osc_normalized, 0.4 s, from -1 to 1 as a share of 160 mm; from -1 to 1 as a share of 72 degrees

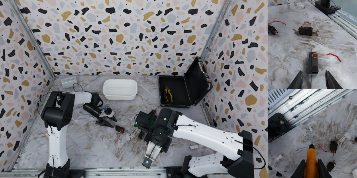R 89 -135 181, 0 -1 -100, 52 85 -1, 21. L 272 78 64, -39 -80 -46, -90 43 2, 42. Camera -145 -12 855, 66 -4 -75, -3 -100 3

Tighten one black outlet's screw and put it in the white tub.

[-0.005, 0.001, 0.001, -0.004, 0.003, 0.003, 1.00, -0.029, -0.072, -0.095, 0.004, -0.005, -0.008, 0.10]
